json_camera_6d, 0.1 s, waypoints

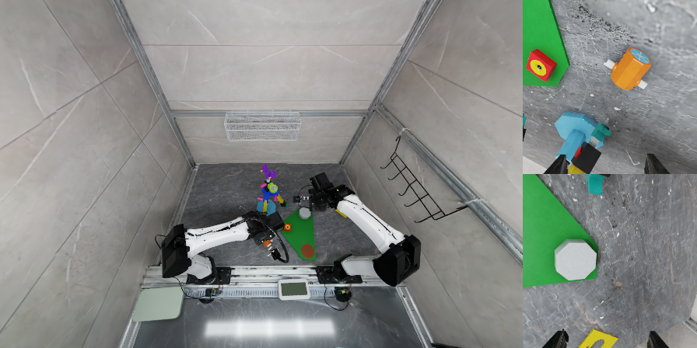R 260 141 822, -5 26 96, 1 -97 26, 60. L 21 283 762, 15 39 91, -85 52 -8, 54. Camera 910, 0 -65 -76
{"right": {"position": [0.260, 0.141, 0.822], "rotation": [-0.999, -0.020, -0.042, 0.009, -0.965, 0.261], "gripper": 0.060}, "left": {"position": [0.021, 0.283, 0.762], "rotation": [0.503, 0.759, -0.413, -0.851, 0.518, -0.083], "gripper": 0.054}}

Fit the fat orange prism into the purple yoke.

{"right": {"position": [0.261, 0.142, 0.823], "rotation": [-0.999, -0.011, -0.043, -0.001, -0.965, 0.262], "gripper": 0.061}, "left": {"position": [0.026, 0.334, 0.783], "rotation": [0.166, 0.889, -0.427, -0.985, 0.166, -0.039], "gripper": 0.053}}
